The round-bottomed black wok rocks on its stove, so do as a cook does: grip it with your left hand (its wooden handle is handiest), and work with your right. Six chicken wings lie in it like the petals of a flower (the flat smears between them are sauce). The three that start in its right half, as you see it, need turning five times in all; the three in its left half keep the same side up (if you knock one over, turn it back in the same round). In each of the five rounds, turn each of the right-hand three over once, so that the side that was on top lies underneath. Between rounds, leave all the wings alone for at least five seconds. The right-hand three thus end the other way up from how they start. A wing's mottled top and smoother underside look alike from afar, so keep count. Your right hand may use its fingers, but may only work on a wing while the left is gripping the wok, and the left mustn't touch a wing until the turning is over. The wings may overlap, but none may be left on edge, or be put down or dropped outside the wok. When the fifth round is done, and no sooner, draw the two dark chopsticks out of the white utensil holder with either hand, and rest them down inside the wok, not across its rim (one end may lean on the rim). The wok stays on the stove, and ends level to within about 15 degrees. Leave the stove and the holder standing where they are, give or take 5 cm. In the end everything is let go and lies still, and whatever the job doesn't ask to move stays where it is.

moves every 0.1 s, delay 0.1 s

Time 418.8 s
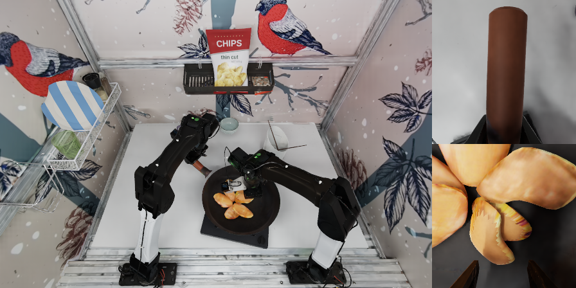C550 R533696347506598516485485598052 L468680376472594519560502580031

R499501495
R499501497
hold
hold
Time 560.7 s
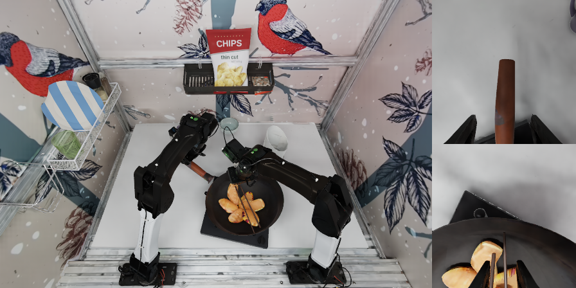C550 R519689359491595531595499530030 L466679378468592522560502580060

R506454494503486503507 L509493493500500495500
R510447488503481504500 L509488493502500496500
R520441480505477506500 L510480491505500495500
R526437475507475508500 L511474491508499494500
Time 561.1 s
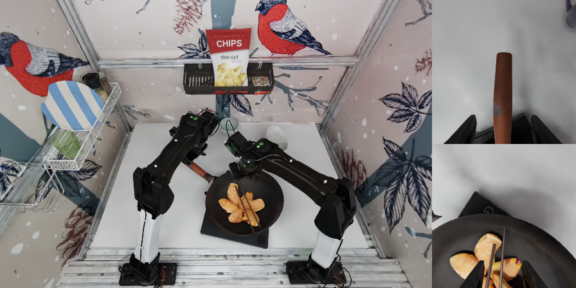C550 R521679358487594532591498542040 L468676377472593524561498579060

R531448468508475508500 L511470491510499494500
R534464462506475506500 L511469492511499494500
R531481464505476504500 L510474494510499495500
R525487468504478504500 L508479497509498495500
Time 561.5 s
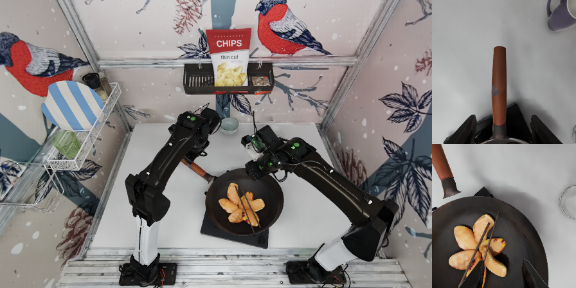C550 R532664350474589537580499559040 L472666374478592533561487578060

R512491479503484504500 L504488501506498497500
R502491487502489504500 L502495503503498499500
R496493493501493504500 L501499504
R496494494500496504500 L501500504
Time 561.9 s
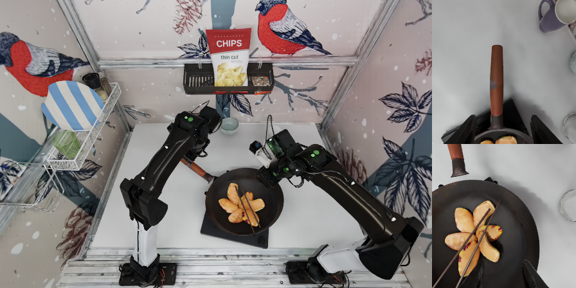C550 R538663345469588535572497570040 L473662373480590538560481577060

R497494495500497504500 L501502504
R497493496500498504500 L501503503
R498493496500499504500 L501503503
R499494497 L501505502
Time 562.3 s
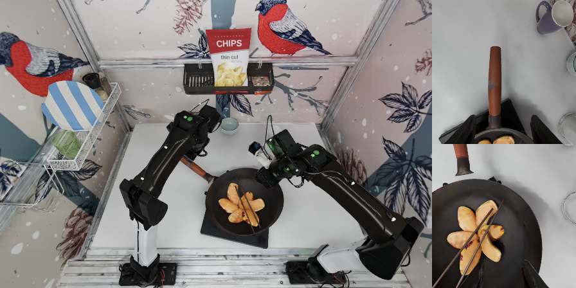C550 R537663344467588534570498572040 L473661373480590539560479578060

R499495498 L501505502
R500498500 L501505502
L501505502
L501503501
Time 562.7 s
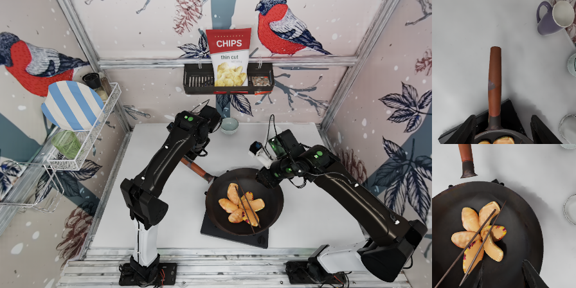C550 R537662343465587534569500572040 L473661373480590539559480578060

hold
hold
hold
L498512502498500500500
L496524504496500501500
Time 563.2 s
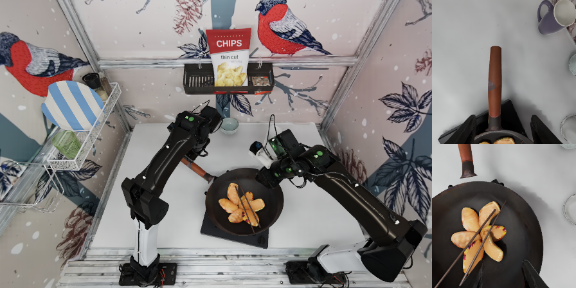C550 R537662343465587534569500572040 L473662373479590538559480578060

L494542506492500503500
L493551507490500503500
L492557509489500503500
L493563509488500503500
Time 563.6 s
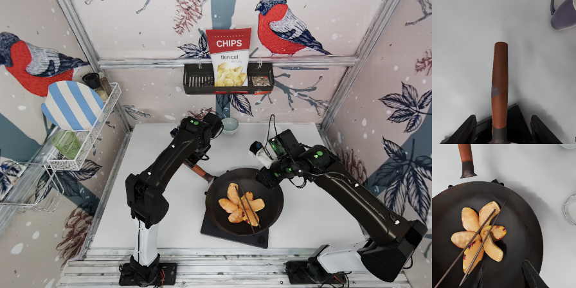C550 R537662343465587534569500572040 L472674374475592531560489580060

L496557506489501502500
L498549504491501500500
L499529502494501499500
L499515501497501498500
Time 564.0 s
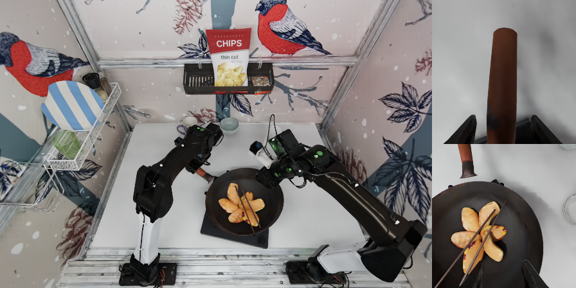C550 R537662343465587534569500572040 L471691376470593522560500580060

L498507500498501498500
L497505499497501498500
L497505497497501498500
L496504497496501498500
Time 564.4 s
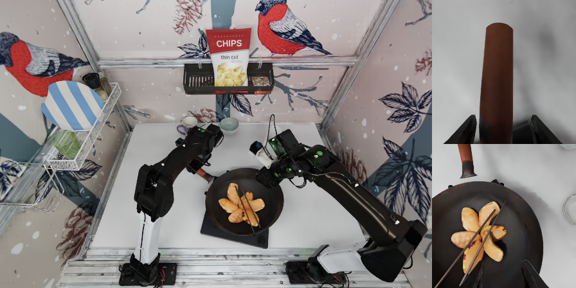C550 R537662343465587534569500572040 L471692377471593522560499580060

L496504497497500499500
L498501498
L500501497
L500500498
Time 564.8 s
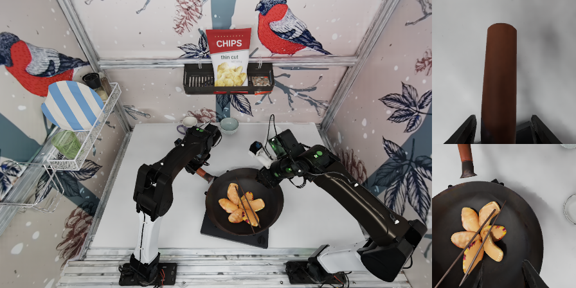C550 R537662343465587534569500572040 L470693377472594521560500580060

L500500498
hold
hold
hold
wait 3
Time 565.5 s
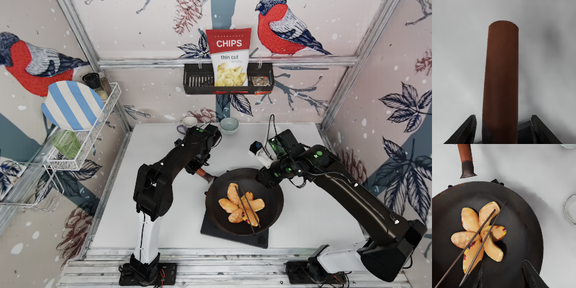C550 R537662344465587534570500572040 L470694376472594520560501580060

hold
hold
L499499499500500500494
L498499498500500500494
L498499498501500500488
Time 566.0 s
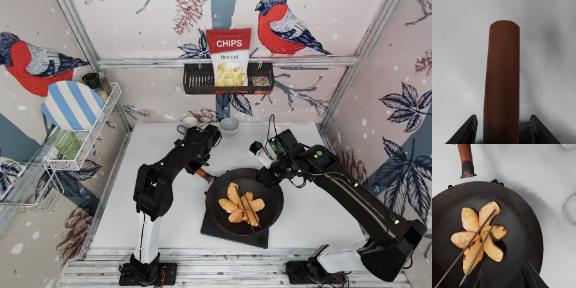C550 R537662344465587534570500572040 L470694376472594519560501580058

L499499498501500500488
L499498500501500500488
L500495502502500499488
L500495502502500499488
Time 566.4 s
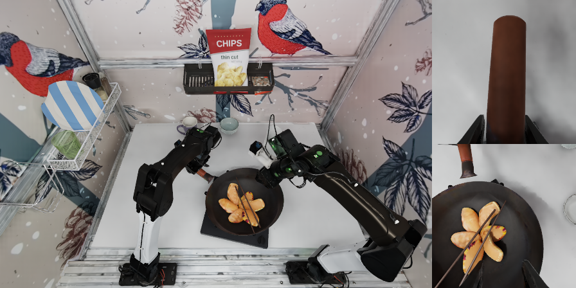C550 R537662344465587534570500572040 L470695375471594518560503580041

L501495502502500499488
L500495501502500499488
L500495501502500499494
L500495501502500499494
